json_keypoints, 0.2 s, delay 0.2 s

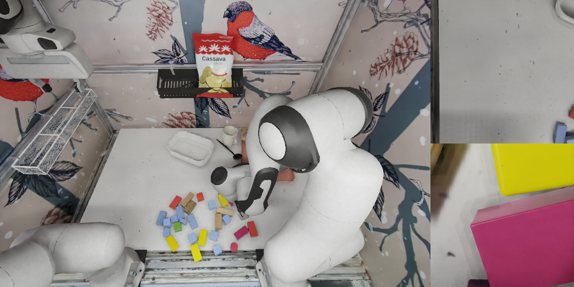R 259 -173 28, 9 -36 -93, 97 25 0, 48. L 339 353 578, -3 0 -100, -2 -100 0, 77. Camera -120 -58 881, 65 0 -76, -1 -100 0
{"right": {"points": [248.4, -129.6, 139.8, 226.7, -181.5, 28.5, 292.0, -164.4, 28.3]}, "left": {"points": [342.2, 352.6, 698.2, 338.3, 304.2, 578.2, 339.8, 401.5, 578.3]}}

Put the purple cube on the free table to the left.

{"right": {"points": [248.1, -129.3, 139.4, 234.3, -179.2, 28.1, 284.0, -166.1, 27.9]}, "left": {"points": [342.0, 352.7, 698.3, 338.1, 303.9, 578.3, 339.5, 401.8, 578.4]}}
